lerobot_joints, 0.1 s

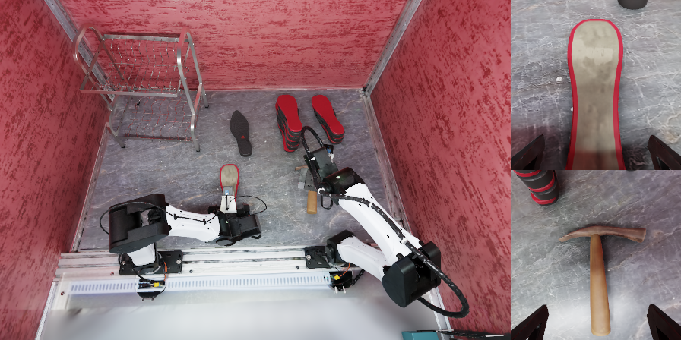R joints 25 58 45 -53 17 33, 229 -258 132, 47 -11 -87, -22 -98 1, 95. L joints -78 100 43 -19 -47 -71, 185 47 23, 75 1 -66, 1 -100 -1, 94. Camera -148 -24 955, 46 -2 -89, -4 -100 1
{"right_j1.pos": 24.8, "right_j2.pos": 58.4, "right_j3.pos": 44.6, "right_j4.pos": -52.8, "right_j5.pos": 16.6, "right_j6.pos": 33.5, "right_grip.pos": 100, "left_j1.pos": -78.0, "left_j2.pos": 100.0, "left_j3.pos": 42.7, "left_j4.pos": -19.2, "left_j5.pos": -46.9, "left_j6.pos": -71.3, "left_grip.pos": 99}

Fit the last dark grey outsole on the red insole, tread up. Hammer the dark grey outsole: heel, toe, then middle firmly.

{"right_j1.pos": 24.8, "right_j2.pos": 58.4, "right_j3.pos": 44.6, "right_j4.pos": -52.8, "right_j5.pos": 16.6, "right_j6.pos": 33.5, "right_grip.pos": 100, "left_j1.pos": -78.0, "left_j2.pos": 98.7, "left_j3.pos": 43.6, "left_j4.pos": -21.7, "left_j5.pos": -46.6, "left_j6.pos": -71.3, "left_grip.pos": 100}
